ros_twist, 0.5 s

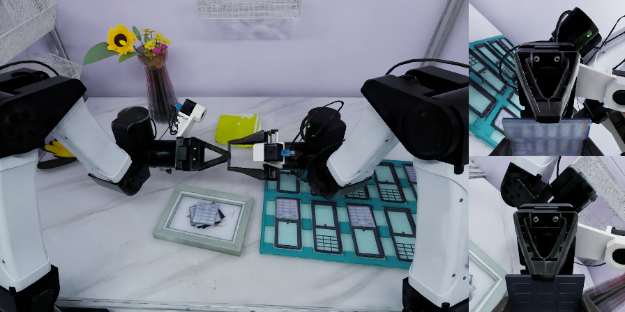R 299 -1 142, 0 100 -1, 72 1 69, 47. L 299 20 142, -1 -100 -1, -69 0 72, 51. Camera -148 -32 558, 73 5 -68, 5 -100 -2

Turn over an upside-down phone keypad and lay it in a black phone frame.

right_twist: {linear: {x: -0.002, y: -0.001, z: 0.000}, angular: {x: 0.00, y: 0.00, z: 0.01}}
right_gripper: {position: 0.070}
left_twist: {linear: {x: 0.001, y: 0.000, z: 0.001}, angular: {x: 0.00, y: 0.01, z: -0.01}}
left_gripper: {position: 0.047}
